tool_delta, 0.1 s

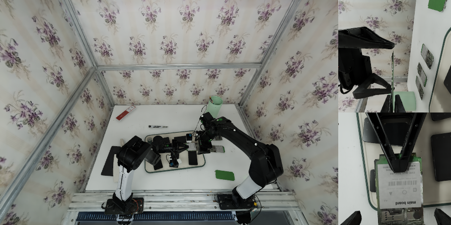R 166 762 402, -37 93 -2, -3 1 100, 85. L 98 773 402, 100 1 4, -1 100 -2, 2. Camera 899, -1 75 67, 100 1 0

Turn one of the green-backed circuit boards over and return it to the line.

R499504503500501498491 L500500500500500500498
